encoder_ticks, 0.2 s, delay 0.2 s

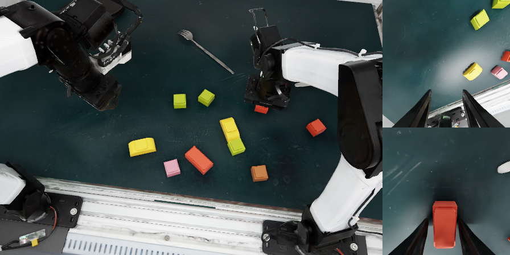R joints 21 104 62 -36 7 29, 341 -197 15, 25 -4 -97, -15 -99 0, 51. L joints -30 78 64 -65 0 0, 230 175 134, 16 -9 -98, -49 -87 0, 54. Camera -106 -56 700, 45 5 -89, 12 -99 1
2282,3232,2749,1643,2130,2372,51,1709,2937,2777,1311,2043,2045,54

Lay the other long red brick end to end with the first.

2296,3139,2807,1519,2131,2359,52,1709,2937,2777,1311,2043,2045,54
